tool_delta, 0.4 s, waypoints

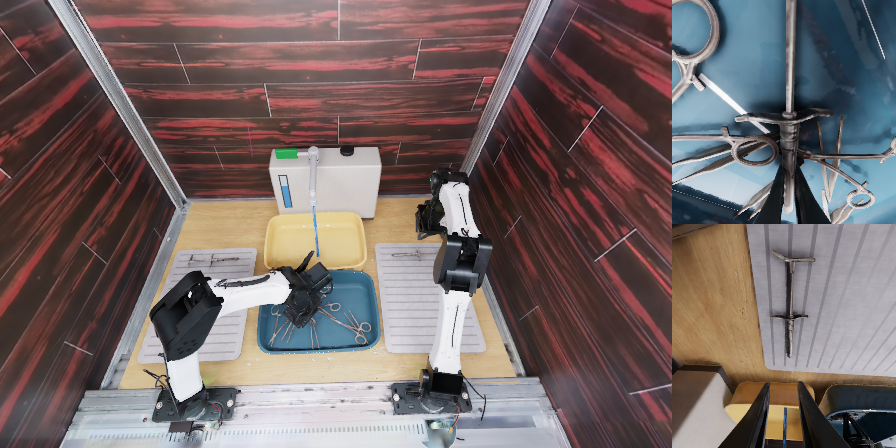R 275 765 586, -16 99 5, 1 5 -100, 27. L -91 869 347, 8 99 8, 64 -11 76, 10. Camera 894, 0 77 63, 100 0 0

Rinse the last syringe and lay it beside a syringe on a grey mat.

R501500504498500500501 L500500476500500500490
